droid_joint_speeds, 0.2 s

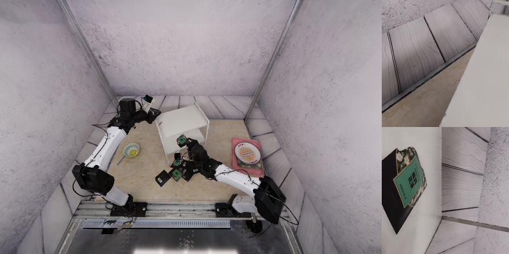R joints 50 73 44 10 25 -83, 318 -47 235, 89 37 -29, 26 12 96, 50. L joints -10 93 97 -29 32 13, 450 143 372, 69 -63 -35, -68 -74 0, 12. Camera -129 -63 893, 66 1 -75, 1 -100 0

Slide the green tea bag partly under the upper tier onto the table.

[-0.04, 0.04, 0.03, 0.04, -0.07, -0.04, 0.42, 0.00, 0.00, 0.01, -0.01, 0.00, 0.00, 0.86]
